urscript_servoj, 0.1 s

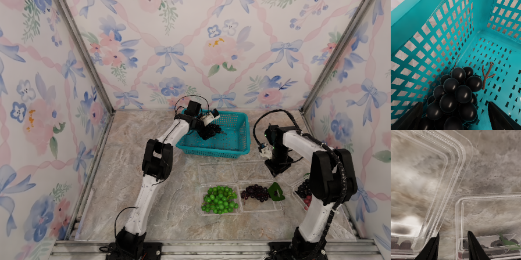R joints 7 109 78 -68 10 -20, 309 -296 48, -15 -18 -97, 47 -88 9, 35. L joints -21 152 135 -34 26 35, 575 -1 43, 36 -62 -70, -90 -44 -7, 84. Camera -122 78 888, 63 0 -78, 0 -100 0
servoj([0.1229, 1.9104, 1.3602, -1.1860, 0.1660, -0.3487]) # right
rq_move(160) # right
servoj([-0.3726, 2.6516, 2.3585, -0.5912, 0.4468, 0.6119]) # left
rq_move(25) # left

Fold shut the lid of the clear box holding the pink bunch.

servoj([0.1127, 1.9524, 1.3160, -1.1347, 0.1950, -0.3343]) # right
rq_move(174) # right
servoj([-0.3836, 2.7206, 2.3695, -0.5476, 0.4178, 0.6099]) # left
rq_move(33) # left
